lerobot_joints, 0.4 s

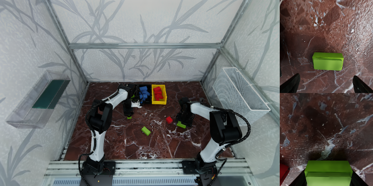R joints 10 100 57 -48 0 34, 280 -261 23, -2 0 -100, -42 -91 1, 63. L joints -23 120 96 -64 0 55, 373 141 66, 1 0 -100, -98 -19 -1, 87. Camera -122 55 884, 64 0 -77, -1 -100 0
{"right_j1.pos": 9.8, "right_j2.pos": 100.2, "right_j3.pos": 57.2, "right_j4.pos": -47.8, "right_j5.pos": 0.1, "right_j6.pos": 34.2, "right_grip.pos": 69, "left_j1.pos": -23.1, "left_j2.pos": 120.2, "left_j3.pos": 95.6, "left_j4.pos": -63.9, "left_j5.pos": -0.3, "left_j6.pos": 55.5, "left_grip.pos": 96}

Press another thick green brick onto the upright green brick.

{"right_j1.pos": 24.5, "right_j2.pos": 96.5, "right_j3.pos": 66.6, "right_j4.pos": -60.1, "right_j5.pos": 0.1, "right_j6.pos": 57.3, "right_grip.pos": 24, "left_j1.pos": -23.1, "left_j2.pos": 120.2, "left_j3.pos": 95.6, "left_j4.pos": -63.9, "left_j5.pos": -0.3, "left_j6.pos": 55.5, "left_grip.pos": 97}
